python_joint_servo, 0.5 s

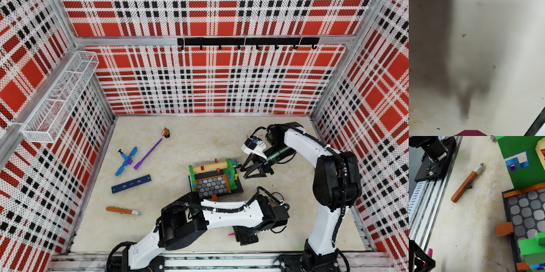R joints 13 113 88 -85 -62 -85, 281 -93 179, -34 83 -44, 90 15 -40, 36. L joints -76 126 99 -73 -6 1, 104 -62 44, 7 18 -98, -98 -18 -10, 19. Camera -121 64 886, 64 -1 -77, -1 -100 0
right.servo_j([0.222, 1.966, 1.532, -1.488, -1.088, -1.490])
right.gripper.move(0.036)
left.servo_j([-1.330, 2.198, 1.724, -1.271, -0.097, 0.022])
left.gripper.move(0.019)

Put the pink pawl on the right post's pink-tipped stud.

right.servo_j([0.539, 1.618, 1.296, -1.212, -0.977, -0.554])
left.servo_j([-1.494, 1.896, 1.419, -1.146, -0.603, 0.740])
left.gripper.move(0.000)
